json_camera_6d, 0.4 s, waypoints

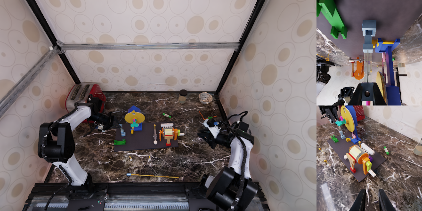R 231 148 760, -70 -14 70, 62 -60 50, 19. L -240 124 874, 70 41 58, -8 -76 64, 16. Camera 885, 0 -64 -77
{"right": {"position": [0.231, 0.148, 0.760], "rotation": [-0.350, -0.789, -0.504, 0.624, -0.598, 0.503], "gripper": 0.019}, "left": {"position": [-0.240, 0.124, 0.874], "rotation": [-0.706, 0.497, 0.504, -0.079, -0.763, 0.642], "gripper": 0.016}}

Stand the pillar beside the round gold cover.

{"right": {"position": [0.230, 0.149, 0.759], "rotation": [-0.354, -0.786, -0.507, 0.621, -0.603, 0.501], "gripper": 0.019}, "left": {"position": [-0.243, 0.128, 0.881], "rotation": [-0.710, 0.490, 0.506, -0.078, -0.768, 0.635], "gripper": 0.000}}
